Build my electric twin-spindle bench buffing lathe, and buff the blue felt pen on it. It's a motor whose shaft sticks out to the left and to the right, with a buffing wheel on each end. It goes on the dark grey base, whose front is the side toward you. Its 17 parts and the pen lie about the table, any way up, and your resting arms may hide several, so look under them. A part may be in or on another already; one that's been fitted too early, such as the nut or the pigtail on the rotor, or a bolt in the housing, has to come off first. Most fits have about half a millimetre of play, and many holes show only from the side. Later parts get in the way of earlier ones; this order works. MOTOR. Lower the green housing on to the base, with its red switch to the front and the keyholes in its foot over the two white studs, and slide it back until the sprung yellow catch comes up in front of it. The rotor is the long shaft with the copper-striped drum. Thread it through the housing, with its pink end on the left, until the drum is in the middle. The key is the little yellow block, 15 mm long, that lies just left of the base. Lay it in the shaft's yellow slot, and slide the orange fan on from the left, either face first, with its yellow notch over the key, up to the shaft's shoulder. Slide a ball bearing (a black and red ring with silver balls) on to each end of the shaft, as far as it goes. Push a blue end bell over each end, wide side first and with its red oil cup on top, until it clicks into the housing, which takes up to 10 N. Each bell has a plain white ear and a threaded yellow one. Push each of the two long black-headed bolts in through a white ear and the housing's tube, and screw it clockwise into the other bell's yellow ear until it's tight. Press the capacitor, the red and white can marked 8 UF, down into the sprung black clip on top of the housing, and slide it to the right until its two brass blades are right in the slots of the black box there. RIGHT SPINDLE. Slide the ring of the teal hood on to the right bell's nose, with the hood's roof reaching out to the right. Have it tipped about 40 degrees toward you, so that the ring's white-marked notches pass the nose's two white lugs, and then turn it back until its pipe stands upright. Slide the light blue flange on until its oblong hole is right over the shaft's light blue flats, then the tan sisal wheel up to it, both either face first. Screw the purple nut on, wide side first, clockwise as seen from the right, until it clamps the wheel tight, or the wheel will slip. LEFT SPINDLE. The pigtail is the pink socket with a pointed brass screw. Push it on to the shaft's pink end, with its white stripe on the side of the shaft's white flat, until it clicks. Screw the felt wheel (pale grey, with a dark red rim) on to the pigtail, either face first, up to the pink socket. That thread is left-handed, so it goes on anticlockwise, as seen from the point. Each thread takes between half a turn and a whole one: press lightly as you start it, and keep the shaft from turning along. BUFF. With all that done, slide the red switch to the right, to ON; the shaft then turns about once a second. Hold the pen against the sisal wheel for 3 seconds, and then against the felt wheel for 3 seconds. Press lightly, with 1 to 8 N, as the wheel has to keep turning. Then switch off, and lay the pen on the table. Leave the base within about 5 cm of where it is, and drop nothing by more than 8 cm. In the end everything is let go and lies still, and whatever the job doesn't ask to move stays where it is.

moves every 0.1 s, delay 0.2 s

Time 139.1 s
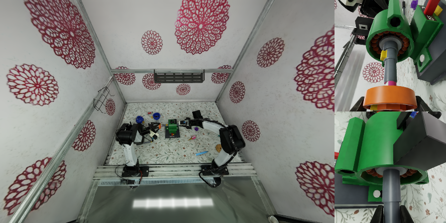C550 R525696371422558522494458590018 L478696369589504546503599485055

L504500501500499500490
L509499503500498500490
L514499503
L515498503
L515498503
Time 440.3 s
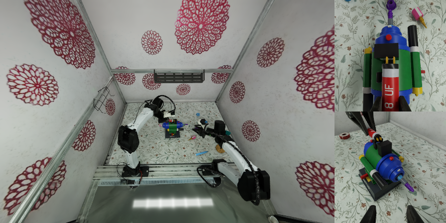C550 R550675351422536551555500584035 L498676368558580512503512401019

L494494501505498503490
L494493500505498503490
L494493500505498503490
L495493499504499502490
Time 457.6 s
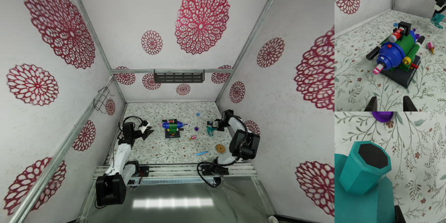C550 R599700368473589537510465593005 L466676348575536555559500419030

R443453524544471524496
R442450523545470523496
R441449519545468522496
R442448516545467522496
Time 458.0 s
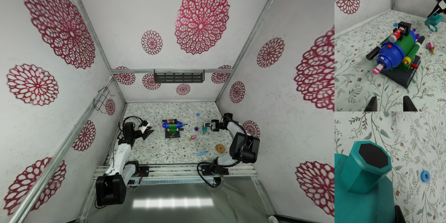C550 R585696372445567550503441581005 L466676348575536555559500419030

R444451514543467521496
R446458511540467520496
R452463510535471517496
R459464509531475515496
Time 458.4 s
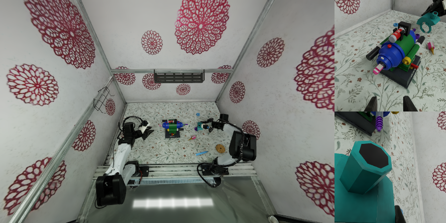C550 R569691376422539549497420560005 L466676348575536555559500419030

R461466506526482511496
R460469501521486509496
R456472496517489506496
R456474496514492505496
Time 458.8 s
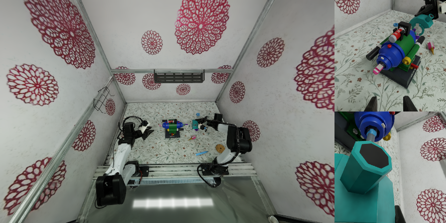C550 R557689379412523541498410545005 L466676348575536555559500419030

R459476495512493504496
R463479495511495503496
R474481495509495503496
R486482497509497503496
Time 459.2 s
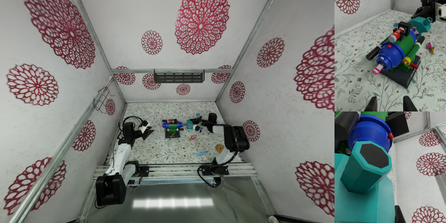C550 R544687377408518535497408540005 L466676348575536555559500419030

R494485498507498503496
R496485499507498502496
R496484499508498502496
R496484498508497502496
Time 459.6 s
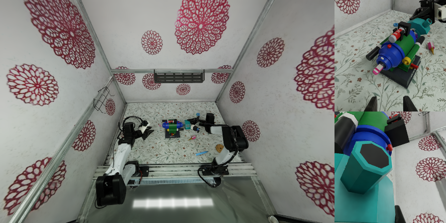C550 R542686377408517535497408539005 L466676348575536555559500419030

R496485498508497502496
R497487498507498502496
R497489497505498501496
R498492497503498501496
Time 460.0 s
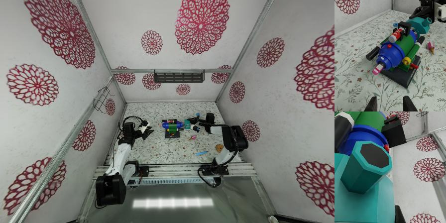C550 R541684377408515535498407535005 L466676348575536555559500419030

R499494497
R500495498
R500496499
R500497500
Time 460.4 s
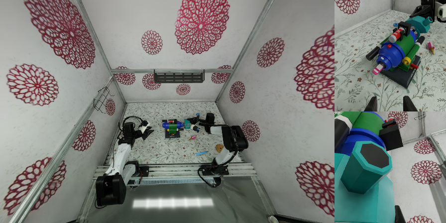C550 R541683376407514534499406534005 L466676348575536555559500419030

hold
hold
hold
hold
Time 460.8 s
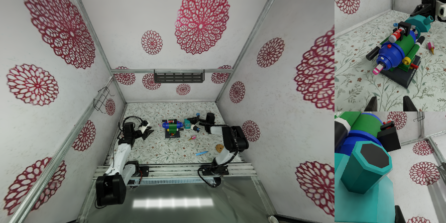C550 R541682376407513534499405533005 L466676348575536555559500419030

R500500501503500501496
R499499501507501502496
R496500501506501502496
R492503501504501502496
R490506503
R490509504
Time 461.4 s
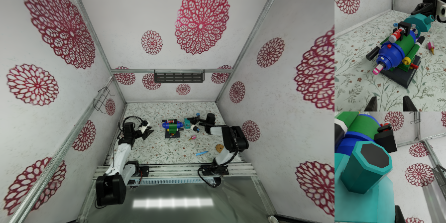C550 R539680375406509534500403526005 L466676348575536555559500419030

R492510506498503500496
R492510506498503500496
R491511505498503499496
R487511503498501499496
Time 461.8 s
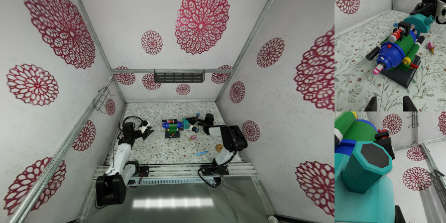C550 R537679375406507533501403525004 L466676348575536555559500419030

R488511503
R488510502
R488511502
R488510502
R488511502
R488511502
R488511502
R488510502
R488510502
R488510502
R488510502
R488510502
R488510502
R494509501
R500507500
R505506501499500500496
R509504501
R514503501
R516502501
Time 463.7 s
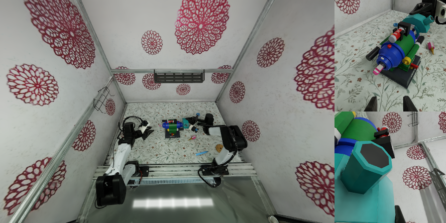C550 R537679375406507534501403525004 L466676348575536555559500419030

R516508505
R512512507
R507512506
R505512506
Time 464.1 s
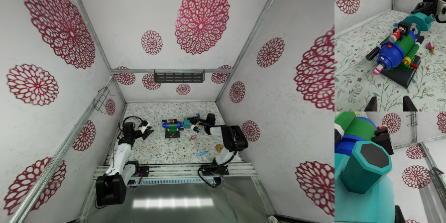C550 R540679375406507533502403525004 L466676348575536555559500419030

R505509506
R505507506
R505507507
R504507507
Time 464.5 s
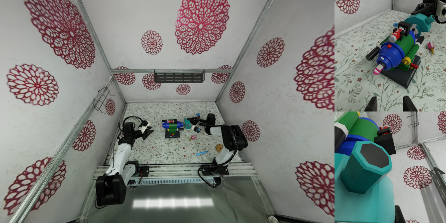C550 R541680375406507532501403526004 L466676348575536555559500419030

R503506506
R502502505
R501499503
R501498502
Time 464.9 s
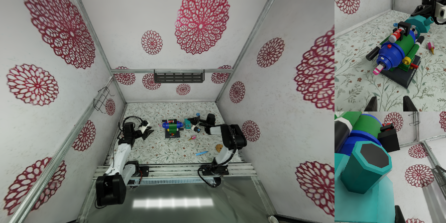C550 R541683376406508533501404527004 L466676348575536555559500419030

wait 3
R496500501499501500496
R491500502499500501496
R488500502
R487500501
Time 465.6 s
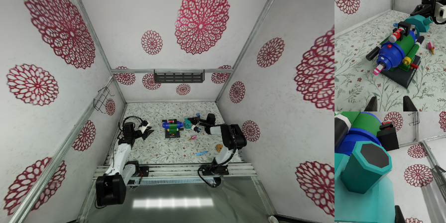C550 R542682377406508533501403525004 L466676348575536555559500419030

R485500500
R486499500
R486500500
R486500500
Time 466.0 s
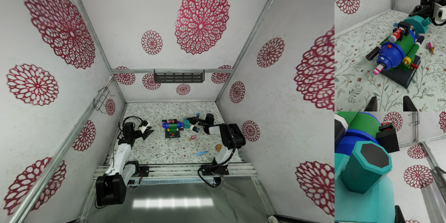C550 R538682377406507533501403525004 L466676348575536555559500419030

R485501500
R485501499
R486501499
R486501499
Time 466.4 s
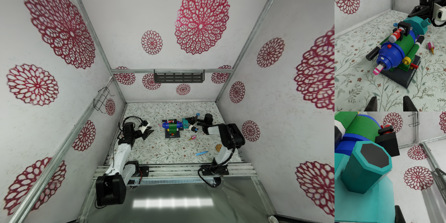C550 R536682377406507533502403525004 L466676348575536555559500419030

R487501499
R488501499
R494501501
R496501500
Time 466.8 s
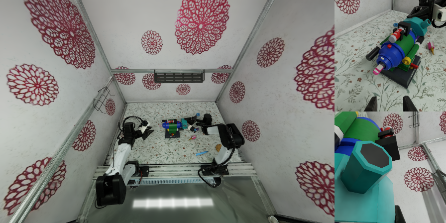C550 R534682376406507532501403525004 L466676348575536555559500419030

R496501500
R497501500
R497501500
R497501500
